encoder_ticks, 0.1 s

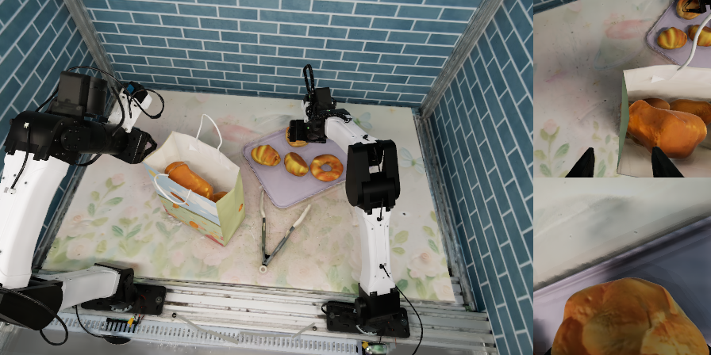R joints 16 136 108 -30 -10 8, 553 -122 41, 45 31 -84, 22 -95 -23, 77. L joints -7 68 87 -72 9 11, 269 243 315, 57 -23 -79, -37 -93 0, 44. Camera -154 -47 884, 53 2 -85, 8 -100 2
2224,3595,3282,1707,1931,2142,77,1966,2818,3039,1230,2150,2171,44

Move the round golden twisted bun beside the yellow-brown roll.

2221,3599,3268,1718,1933,2144,70,1966,2818,3039,1230,2150,2171,45
